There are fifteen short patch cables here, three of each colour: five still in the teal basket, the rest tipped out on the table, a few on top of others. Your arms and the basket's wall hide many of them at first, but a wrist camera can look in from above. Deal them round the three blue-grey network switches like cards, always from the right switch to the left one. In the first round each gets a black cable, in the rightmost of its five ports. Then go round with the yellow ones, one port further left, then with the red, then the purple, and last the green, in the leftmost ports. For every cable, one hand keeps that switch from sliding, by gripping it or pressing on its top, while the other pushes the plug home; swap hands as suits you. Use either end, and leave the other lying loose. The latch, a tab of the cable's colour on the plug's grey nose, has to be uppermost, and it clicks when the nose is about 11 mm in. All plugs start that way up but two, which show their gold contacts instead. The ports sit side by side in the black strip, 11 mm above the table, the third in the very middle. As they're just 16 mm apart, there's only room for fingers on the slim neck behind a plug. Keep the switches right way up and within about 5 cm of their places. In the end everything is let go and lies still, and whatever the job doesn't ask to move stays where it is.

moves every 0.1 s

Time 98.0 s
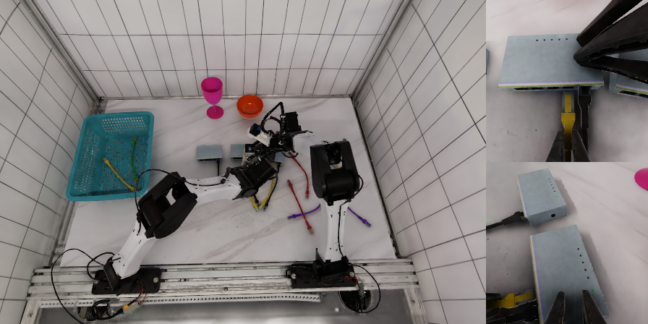C561 R509721388422559519525501597014 L505725370499571571600502499006

R503512498497502496500 L500499505
R503512498497502496500 L501498505
R503512498497502496500 L501498502
R503512498497502496500 L501499501
R503512498497502496500
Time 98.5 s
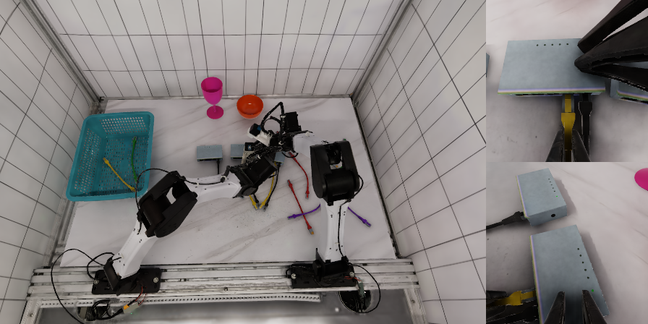C561 R509721388422559519525501597014 L505725371499571571600502499006

R503512498497502496500
R503512498497502496500
R503512498497502496500
R503512498497502496500
R503512498497502496500
R503512498497502496500
R503512498497502496500
R503512498497502496500
R503512498497502496500
R503512498497502496500
R503512498497502496500 L500499501
R503512498497502496500 L501499502
R503512498497502496500 L500499504
R503512498497502496500 L500499506
R503512498497502496500 L500499507
R503512498497502496500 L500499508
R503512498497502496500 L500498507
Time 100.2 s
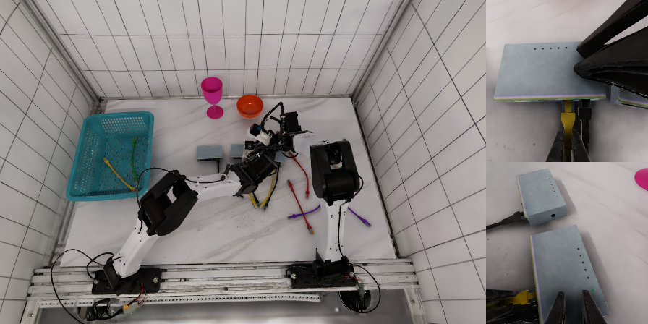C561 R509721388422559519525501597014 L505725373500571570600502499006

R503512498497502496500 L500498506
R503512498497502496500 L500498505
R503512498497502496500 L500498505
R503512498497502496500 L500498504
R503512498497502496500 L500498504
